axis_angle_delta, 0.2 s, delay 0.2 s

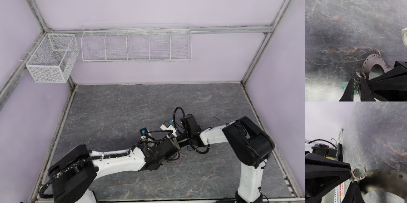R 247 15 70, -25 92 -31, 50 -15 -85, 2. L 245 47 85, 63 -4 -78, 28 -92 28, 9. Camera -119 62 871, 64 -1 -77, -2 -100 0

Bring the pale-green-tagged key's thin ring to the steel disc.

right gripper: 0.0
left position: -0.9 0.3 1.5; rotation: -0.83 -0.43 -0.36 0.1; gripper: 0.9
